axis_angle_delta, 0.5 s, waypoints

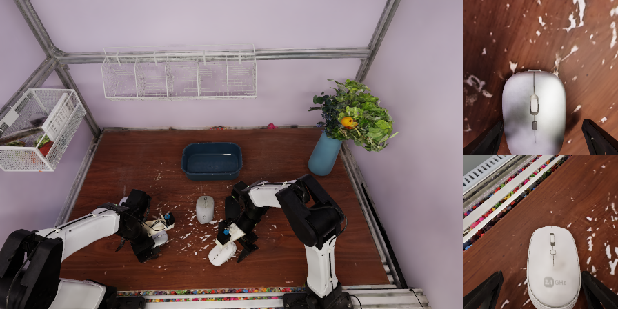R 171 -49 27, -50 50 -71, 74 67 -6, 88. L 194 221 21, 4 -14 -99, -85 -52 4, 88. Camera -127 -50 886, 63 -1 -77, -2 -100 0

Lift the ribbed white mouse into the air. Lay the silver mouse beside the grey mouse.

right position: 0.8 1.0 -1.0; rotation: 0.61 -0.61 -0.50 3.0; gripper: 8.8
left position: 0.8 -0.2 0.0; rotation: -0.02 -0.99 -0.12 2.1; gripper: 8.8
